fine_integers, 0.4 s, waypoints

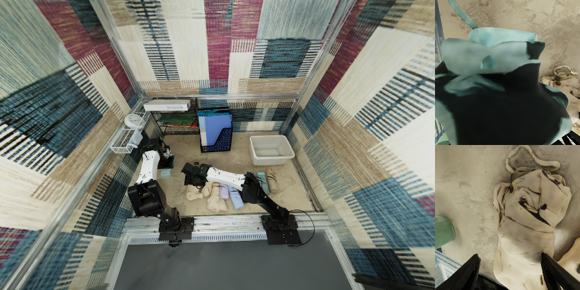R 226 223 81, 16 38 -91, 5 -92 -38, 75. L 309 379 155, 19 0 -98, 1 -100 0, 47. Camera -112 59 889, 63 -1 -78, -2 -100 -1
22575,22301,8116,-27416,-259,-2323,7522,30880,37869,15502,-31255,-85,-2963,4665

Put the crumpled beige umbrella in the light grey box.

22502,22087,2544,-28311,-514,-1955,7552,30896,37873,15523,-31247,-88,-2954,3274
